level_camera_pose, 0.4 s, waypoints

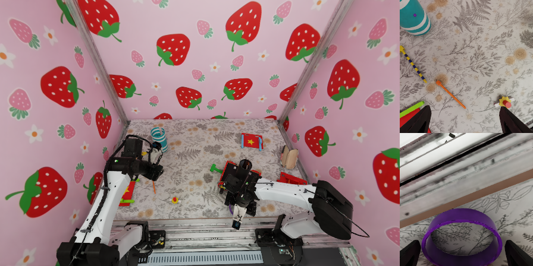R 200 838 262, -1 100 1, -93 -1 38, 95. L -199 673 381, 24 86 45, 88 0 -47, 76. Camera 863, 1 74 67, 100 -1 0
R550710315499600501407499538095 L450668345524586545588500453076

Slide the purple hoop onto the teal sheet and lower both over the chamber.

R550710315501600501408500538088
